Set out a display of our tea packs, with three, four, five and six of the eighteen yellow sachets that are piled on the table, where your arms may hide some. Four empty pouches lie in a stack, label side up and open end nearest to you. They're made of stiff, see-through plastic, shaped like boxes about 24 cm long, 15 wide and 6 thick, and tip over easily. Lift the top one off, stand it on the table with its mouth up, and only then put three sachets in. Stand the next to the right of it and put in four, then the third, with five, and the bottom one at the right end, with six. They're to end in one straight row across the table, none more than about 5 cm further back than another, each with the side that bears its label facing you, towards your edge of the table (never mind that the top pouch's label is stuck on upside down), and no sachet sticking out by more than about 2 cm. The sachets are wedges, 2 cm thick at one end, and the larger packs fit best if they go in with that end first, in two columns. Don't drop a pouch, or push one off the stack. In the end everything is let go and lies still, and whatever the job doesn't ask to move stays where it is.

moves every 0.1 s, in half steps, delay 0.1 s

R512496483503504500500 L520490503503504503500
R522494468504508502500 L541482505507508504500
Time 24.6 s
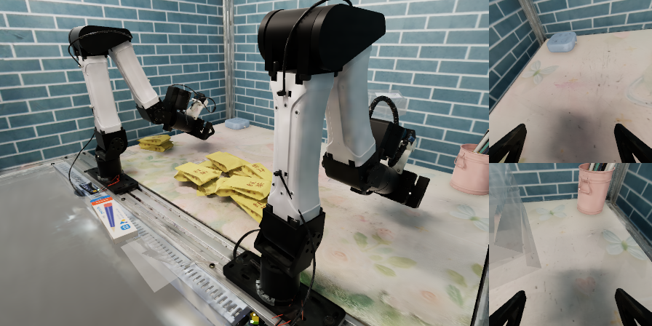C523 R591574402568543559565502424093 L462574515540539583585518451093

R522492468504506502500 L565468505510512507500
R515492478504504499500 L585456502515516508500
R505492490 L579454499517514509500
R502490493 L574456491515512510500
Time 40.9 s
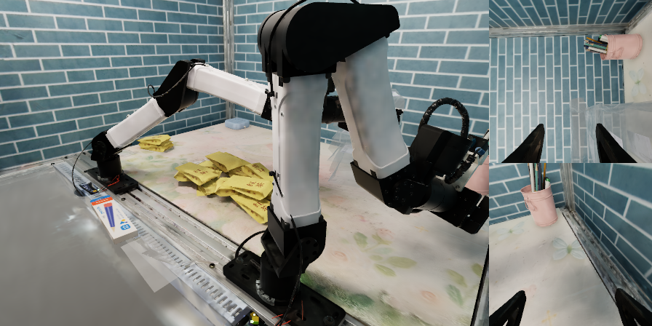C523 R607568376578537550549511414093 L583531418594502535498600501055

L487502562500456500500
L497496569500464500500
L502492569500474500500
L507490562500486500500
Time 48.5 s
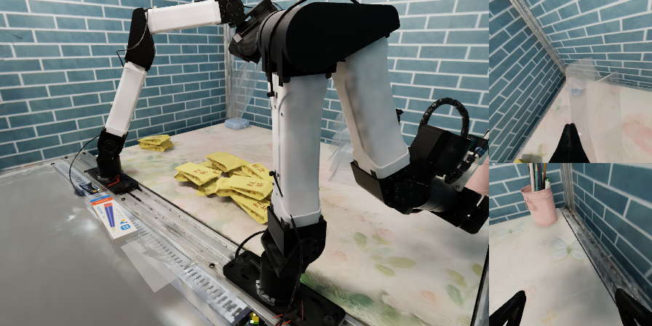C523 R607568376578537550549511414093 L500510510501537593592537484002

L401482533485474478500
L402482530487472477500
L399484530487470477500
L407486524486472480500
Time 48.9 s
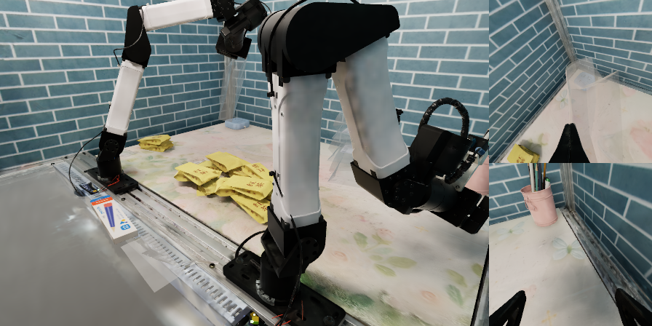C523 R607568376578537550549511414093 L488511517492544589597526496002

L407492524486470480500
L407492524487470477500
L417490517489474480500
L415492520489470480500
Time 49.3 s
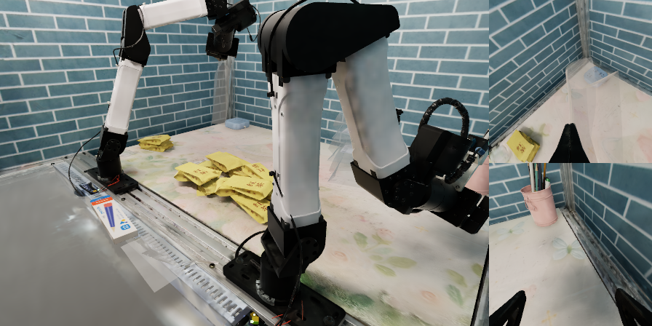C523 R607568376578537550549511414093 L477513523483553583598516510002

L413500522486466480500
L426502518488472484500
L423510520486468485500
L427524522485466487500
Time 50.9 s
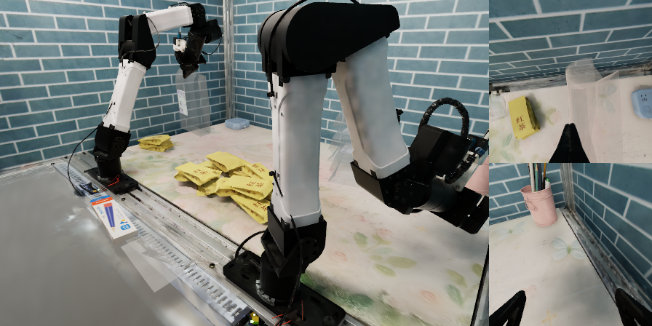C523 R607568376578537550549511414093 L442532540459578548575498567002

L463522496489482500500
L469520493491486503500
L473524492490490504500
L478526491490492507500
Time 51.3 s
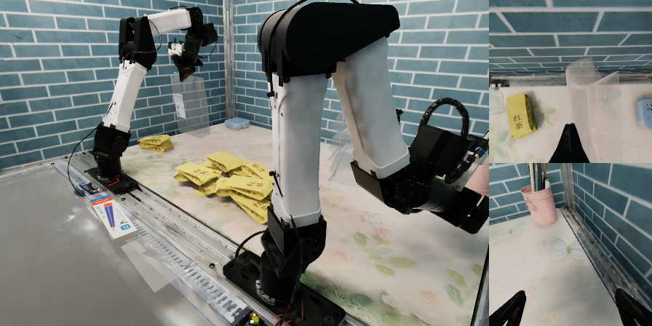C523 R607568376578537550549511414093 L439534541459580544570497571002

L479522492490494507500
L482518492494496505500
L483522494494496505500
L485520492494498505500
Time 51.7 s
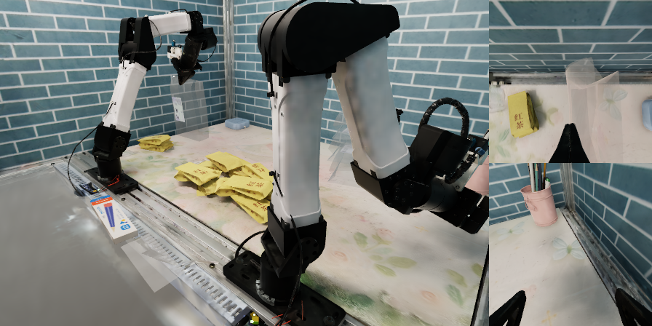C523 R607568376578537550549511414093 L438538541457581540568500573002

L485510492496498504500
L486510494494498505500
L486510494494498505500
L486510494494498505500
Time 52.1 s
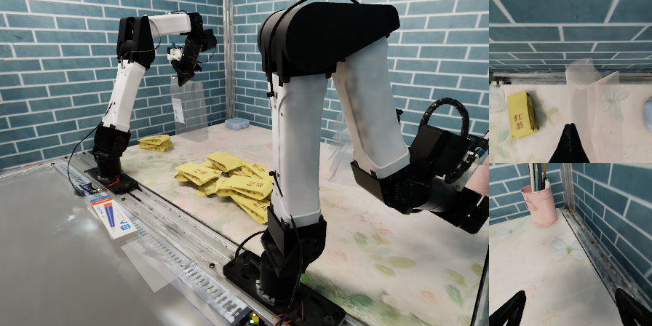C523 R607568376578537550549511414093 L438538541458581541568499573002

L486510494494498505500
L486510494494498505500
L487510495494498505500
L487510495494498505500
L489510494494498505500
L490510495496498504500
L490508495496498504500
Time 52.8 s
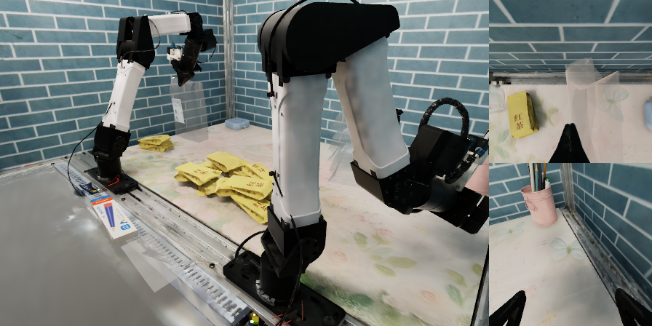C523 R607568376578537550549511414093 L438538541458581541568499573002

L492508497496498504500
L492508497496498504500
L492508497496498504500
L492508497496498504500
L492508497496498504500
L492508497496498504500
L492508497496498504500
L492508497496498504500
L492508497494500505500
L493508496494500505500
L493508496494500505500
L494508497494500505500
L494508497494500505540
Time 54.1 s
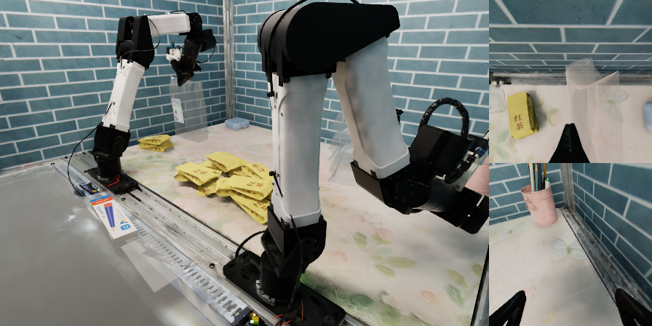C523 R607568376578537550549511414093 L437538541458581541568498574002

L496508496496500504540
L497502497497500503527
L504484499
L506478500509502497500
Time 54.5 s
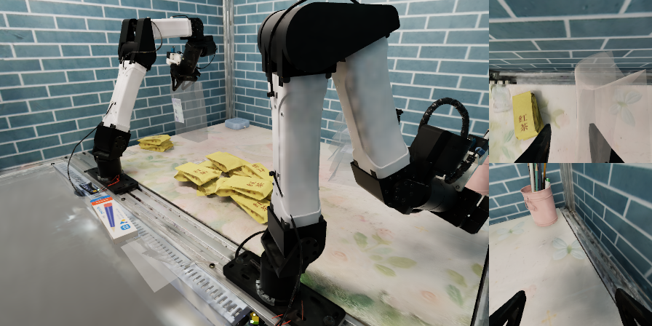C523 R607568376578537550549511414093 L436542540454581536567505574041

L507478502509502497500
L507478502509502497500
L506468503511502495500
L503458503514500489500
L504440504519500485500
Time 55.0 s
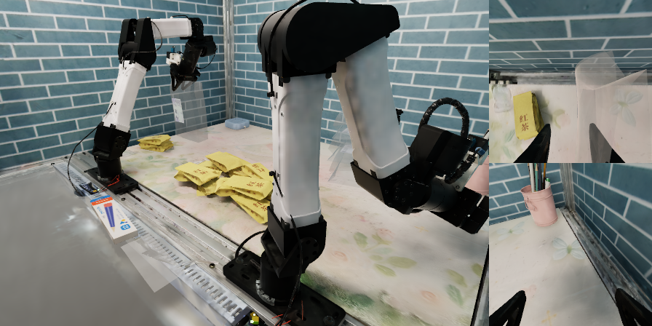C523 R607568376578537550549511414093 L436542540454581536567505574041

L504424504523500481500
L507414504526502478500
L506414500526502475500
L497430489518500475500
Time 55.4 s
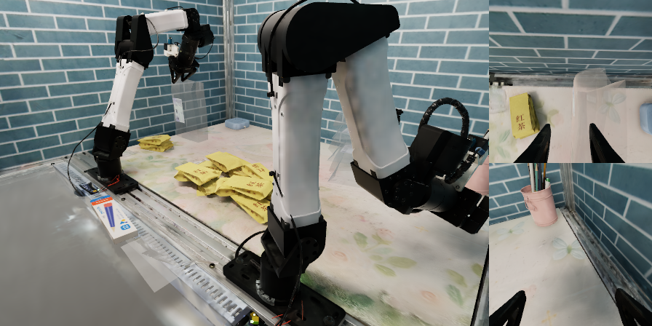C523 R607568376578537550549511414093 L436533541459580543567494574041

L488448476511498473500
L481440460508498471505
L478428444509498466506
L481430430508498465512
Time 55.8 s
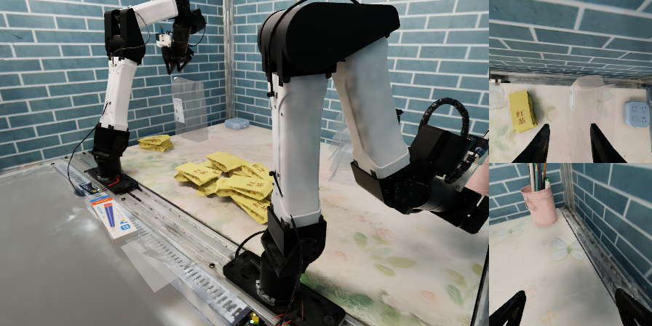C523 R607568376578537550549511414093 L434524537467581548565483574045

L480440420505498465510
L482456420500498467505
L489508439488496473510
L497554456479494478510
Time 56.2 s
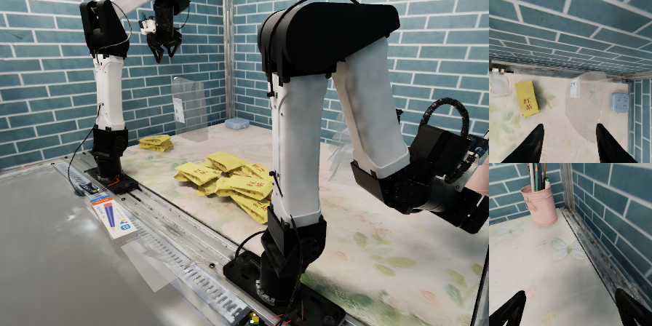C523 R607568376578537550549511414093 L429513525478583551560470574058

L502588468471494484505
L512592481475494482510
L515584486482492481509
L515578486488490478505
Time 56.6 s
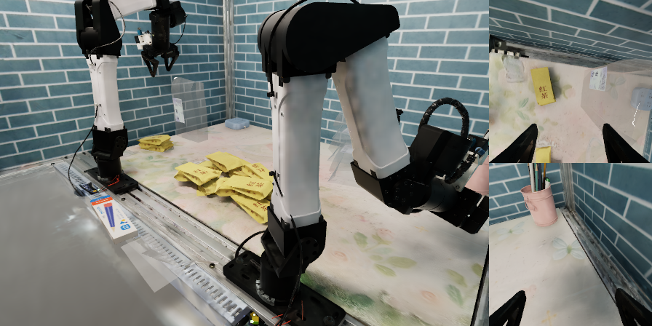C523 R607568376578537550549511414093 L427526518479591535556482581071

L516546493496492482500
L517544489502492479510
L520550481504492475510
L518566467501490472505
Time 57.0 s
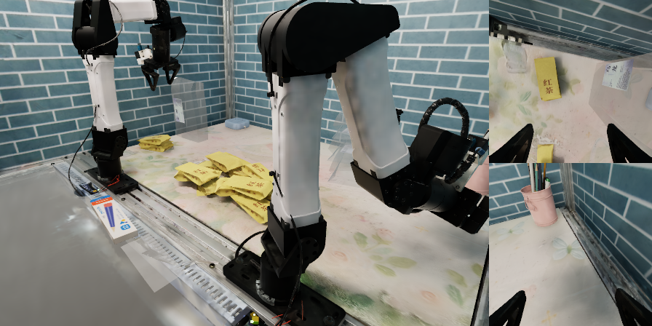C523 R607568376578537550549511414093 L427537515482594528552485584081

L519542482505492476500
L514544495504490475509
L507554499501490475509
L499574490494490476506
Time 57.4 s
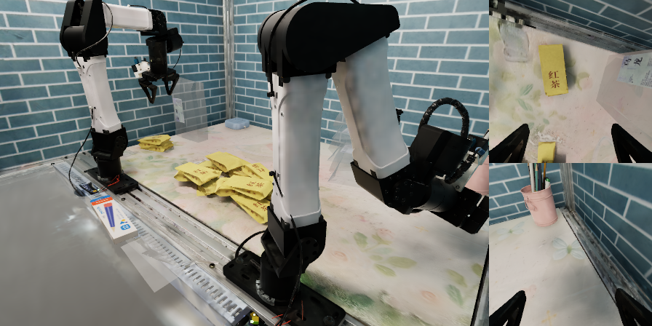C523 R607568376578537550549511414093 L426548509489596524546484587092

L489574500488492481500
L480570514485494484500
L475564523482496487500
L485554517485502490500
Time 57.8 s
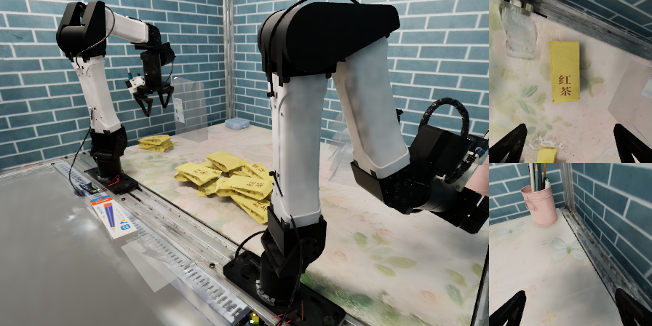C523 R607568376578537550549511414093 L422558508492598516539488591092

L491550511483504491500
L491542508486506491500
L488542508485504492500
L489540505487504493500
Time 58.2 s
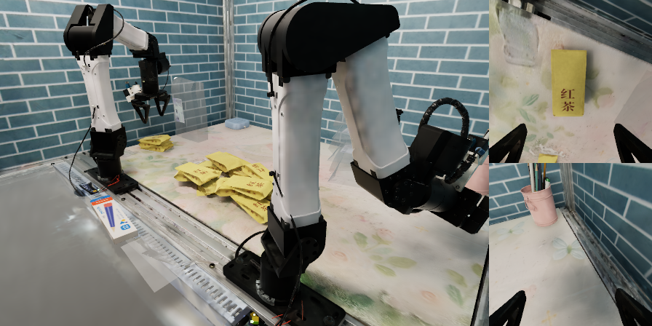C523 R607568376578537550549511414093 L417565510494600507538496593092

L496530504490504493500
L499526501493504493500
L501526501493504493500
L501528501493504493500
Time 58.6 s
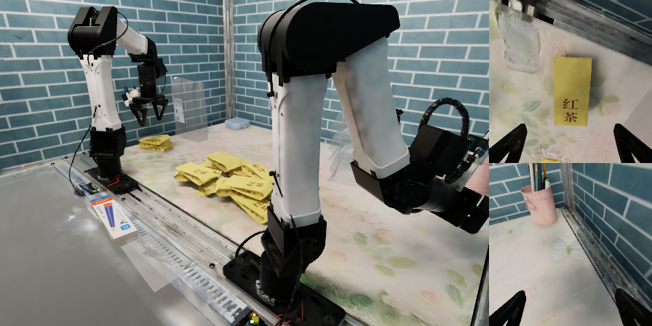C523 R607568376578537550549511414093 L415568511494600503538499592092

L500530500493502493500
L500530500493502493500
L501526499495502494500
L504520502496502496500
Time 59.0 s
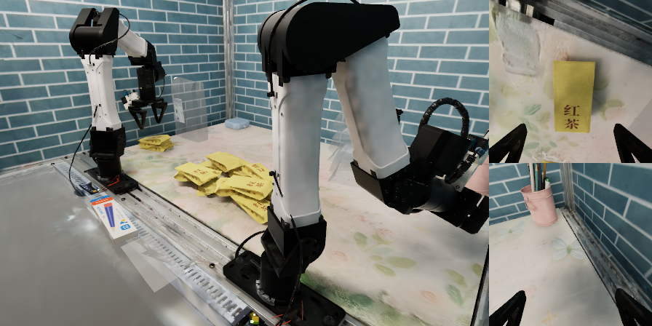C523 R607568376578537550549511414093 L414571511495600501538501592092

L506516500496502496500
L506512500497502494500
L506512500497502494500
L506510500
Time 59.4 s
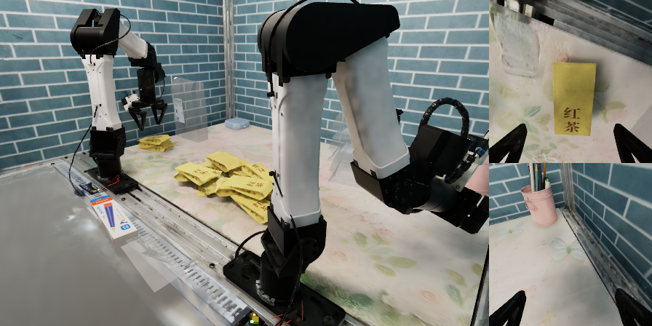C523 R607568376578537550549511414093 L414571511495600500539502592092

L507510499
L506510497
L504508499
L501504499
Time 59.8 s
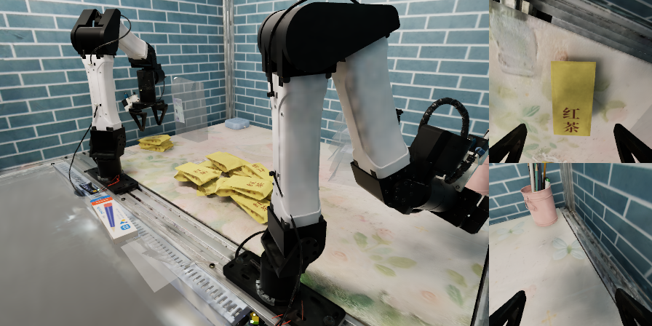C523 R607568376578537550549511414093 L415572511497600500539502592092

hold
hold
hold
L500518500
L500532503
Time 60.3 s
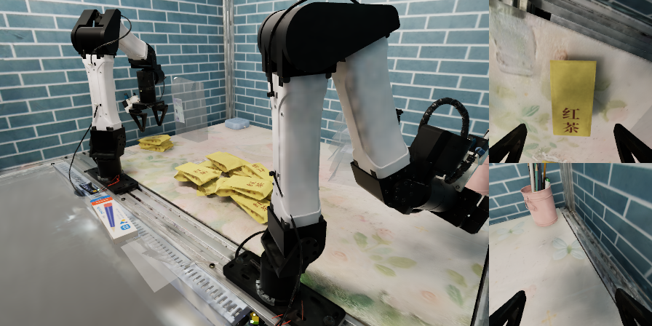C523 R607568376578537550549511414093 L415573511498600499539501592092

L500540503
L501526507
L501520510
L501516510504502502500
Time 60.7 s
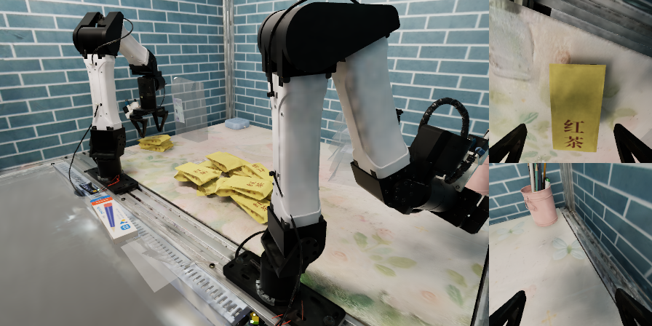C523 R607568376578537550549511414093 L415578510498600498539503592092

L501520507
L500522506
L500514506
L500512506
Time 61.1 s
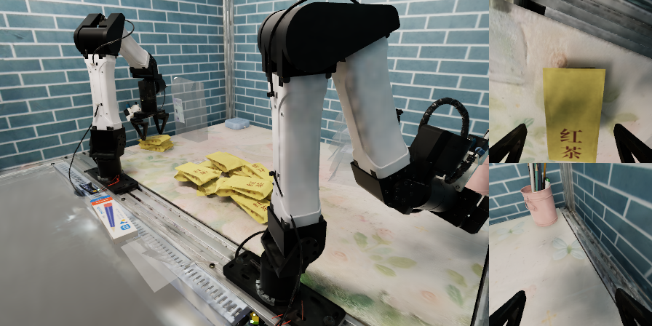C523 R607568376578537550549511414093 L415581511498600498540502592092

L500512506
L500516503
L500512503
L500506503
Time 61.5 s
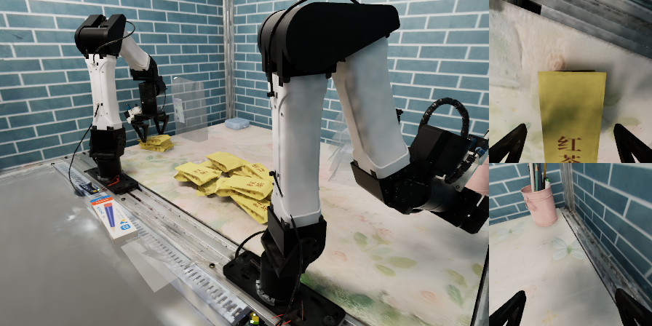C523 R607568376578537550549511414093 L415583511498600499540502592092

hold
hold
hold
hold
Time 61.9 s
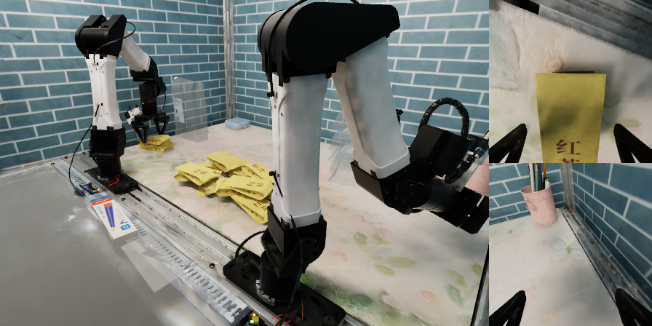C523 R607568376578537550549511414093 L415584511498600499540502592092

L499500501500502500460
L497500500500502500460
L499500501500502500465
L500500500500500500484
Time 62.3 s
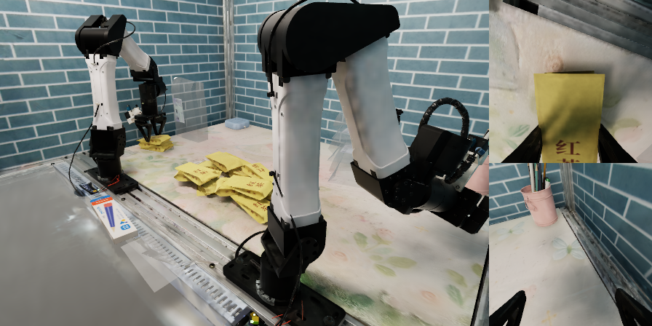C523 R607568376578537550549511414093 L415584511498600499541502591054

L500500500500500500486
L500500500500500500487
L500500500500500500488
L500500500500500500488
L500482500508500500490
L500462500516500499490
L503442503528504501490
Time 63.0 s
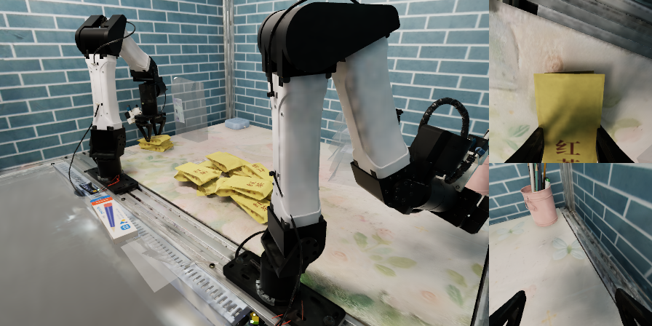C523 R607568376578537550549511414093 L415584511498600500541501591052

L504426507540510501490
L508422512547516503490
L512426516549522506490
L515432522551524507490
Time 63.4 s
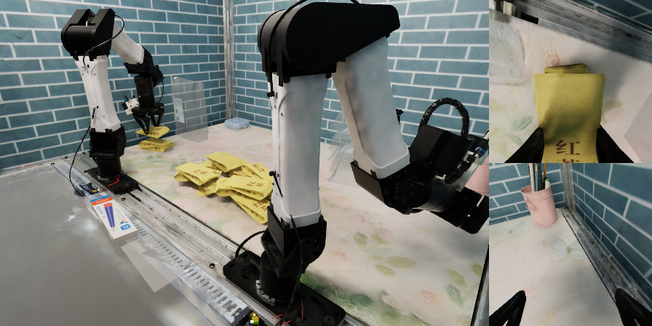C523 R607568376578537550549511414093 L415574511498599517545486588052

L516434526552526509490
L516432529555526509490
L516428532556526507490
L515424536558526506490
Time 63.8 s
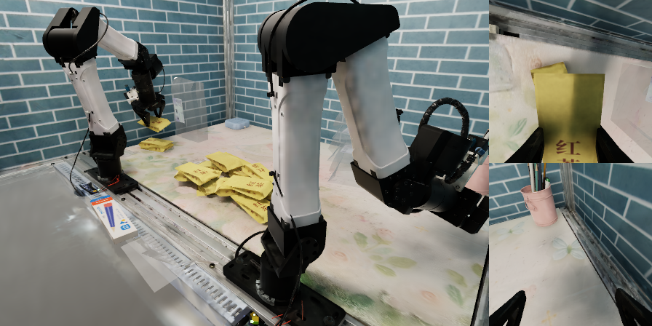C523 R607568376578537550549511414093 L418567511498592539557469576052

L516420540559526507490
L517416542561528506490
L519412543561528506490
L517406547562528505490
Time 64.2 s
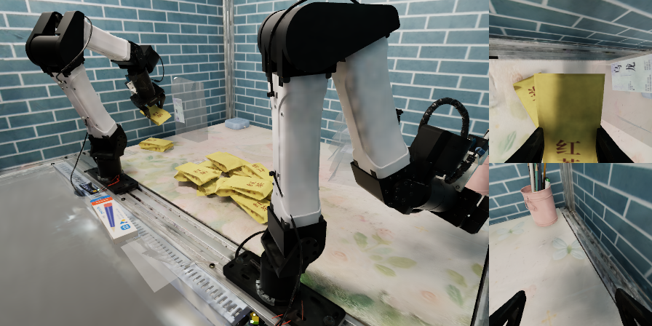C523 R607568376578537550549511414093 L419559514502581559567455559052

L517400550562530505490
L518396551563530506490
L518392551565532505490
L517388550566530506490
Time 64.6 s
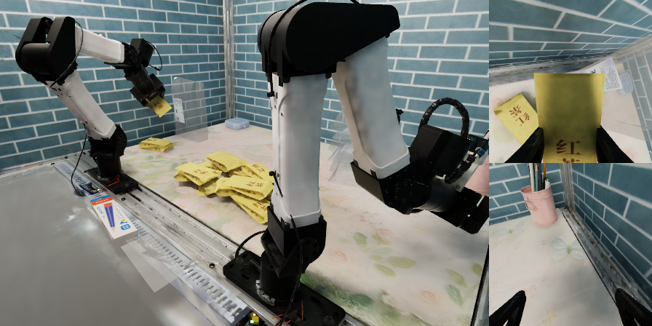C523 R607568376578537550549511414093 L420550519508565576575446538052

L517382550569530506490
L520376547571530508490
L519370546572528509490
L522366540575528509490
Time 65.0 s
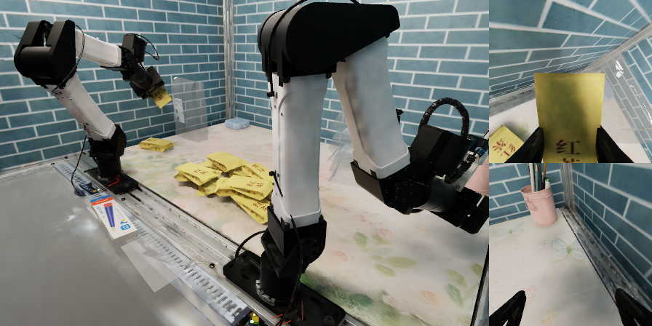C523 R607568376578537550549511414093 L421540526515546587581444517052

L523362536575526509490
L525362529575526509490
L526362525576526511490
L528366521576526511490
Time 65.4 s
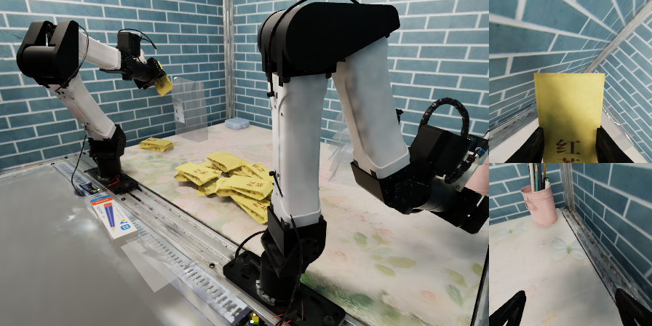C523 R607568376578537550549511414093 L422528531522523595584446494052

L531370515576526513490
L537370510576528516490
L540372504576530519490
L544382503571532523490
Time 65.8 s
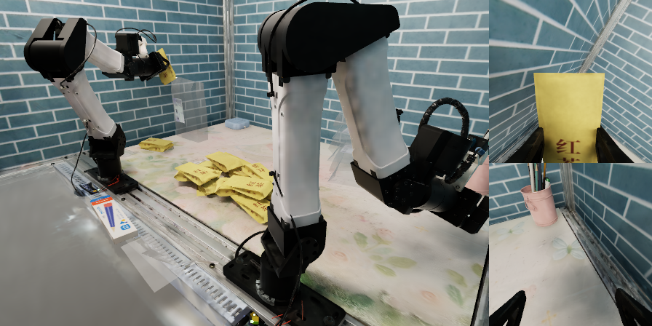C523 R607568376578537550549511414093 L426519537532501595585456472052

L549390503569534526490
L554400507567536530490
L558402509566538534490
L559416513563540537490
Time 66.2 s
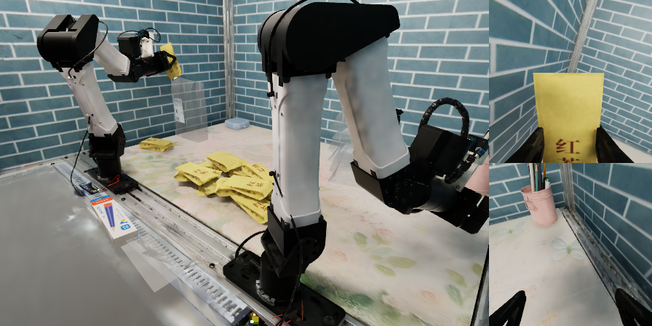C523 R607568376578537550549511414093 L432514542546489588584473453052

L560434514558542538490
L549470511544536532490
L537500504530530526490
L527508497524524519490
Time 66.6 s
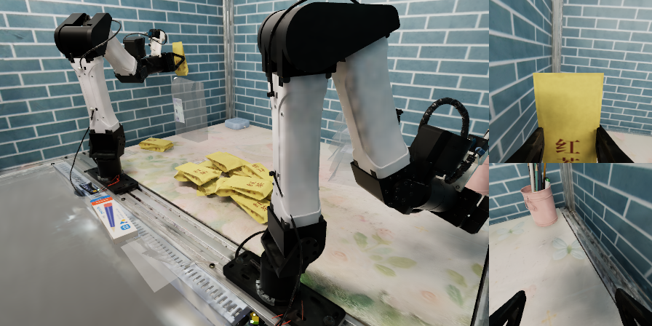C523 R607568376578537550549511414093 L439515549562486577577493436052

L509502495517516512490
L496494496515508508490
L487490495514504503490
L489492494513502502490
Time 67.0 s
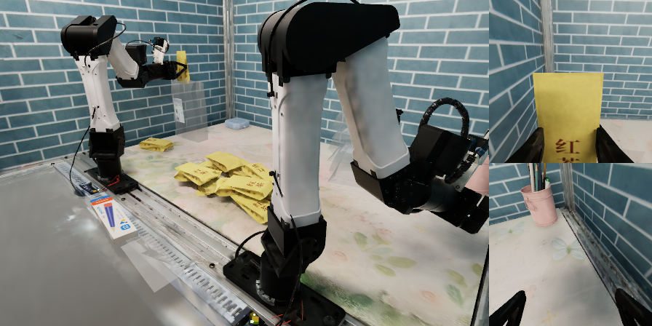C523 R607568376578537550549511414093 L440521550567490573573496432052

L492494494510502502490
L496494493510502502490
L496490493510502502490
L496492493508502500490
